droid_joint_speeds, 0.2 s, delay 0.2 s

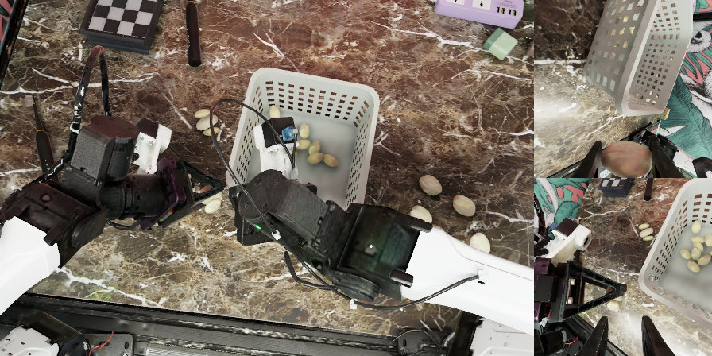R joints 66 77 62 -30 16 52, 202 23 211, 53 51 -68, 25 -86 -44, 29. L joints -26 66 40 -23 33 -59, 222 83 147, 22 -73 -64, 22 -60 77, 41. Camera -10 -7 883, 33 0 -94, -1 -100 -1

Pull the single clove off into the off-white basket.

[0.05, 0.07, -0.03, 0.13, 0.07, 0.09, 0.71, 0.00, -0.01, -0.02, 0.02, 0.00, -0.61, 1.00]
